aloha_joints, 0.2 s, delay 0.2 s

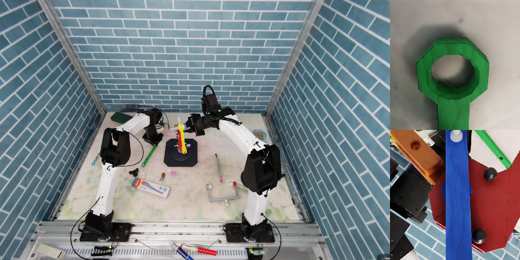R joints 24 106 97 -44 -40 97, 384 -17 242, 17 78 -60, -80 -24 -54, 14. L joints -16 142 121 -69 0 3, 458 166 14, 0 0 -100, -34 -94 0, 13. Camera -151 -63 861, 65 -1 -76, 0 -100 1
[-0.288, 2.475, 2.114, -1.209, 0.003, 0.058, 0.14, 0.414, 1.842, 1.699, -0.763, -0.702, 1.700, 0.15]

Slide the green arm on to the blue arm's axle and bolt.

[-0.288, 2.458, 2.222, -1.329, 0.002, 0.060, 0.02, 0.414, 1.842, 1.699, -0.763, -0.703, 1.700, 0.00]
